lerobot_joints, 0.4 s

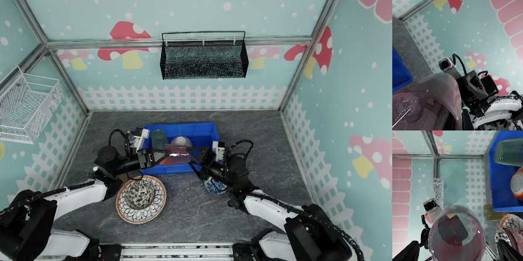R joints 30 71 24 46 -27 89, 282 -52 233, 54 84 -3, 0 -3 -100, 88. L joints -25 80 32 56 50 -65, 276 33 265, 26 -96 7, -50 -7 86, 4. Camera -127 -69 884, 64 0 -77, -1 -100 0
{"right_j1.pos": 29.9, "right_j2.pos": 71.2, "right_j3.pos": 24.3, "right_j4.pos": 45.7, "right_j5.pos": -26.7, "right_j6.pos": 88.6, "right_grip.pos": 94, "left_j1.pos": -25.4, "left_j2.pos": 80.3, "left_j3.pos": 32.3, "left_j4.pos": 55.5, "left_j5.pos": 49.7, "left_j6.pos": -65.1, "left_grip.pos": 5}

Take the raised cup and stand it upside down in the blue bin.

{"right_j1.pos": 31.2, "right_j2.pos": 74.0, "right_j3.pos": 26.3, "right_j4.pos": 46.7, "right_j5.pos": -25.6, "right_j6.pos": 88.6, "right_grip.pos": 94, "left_j1.pos": -25.4, "left_j2.pos": 80.3, "left_j3.pos": 32.3, "left_j4.pos": 55.5, "left_j5.pos": 49.7, "left_j6.pos": -65.1, "left_grip.pos": 0}
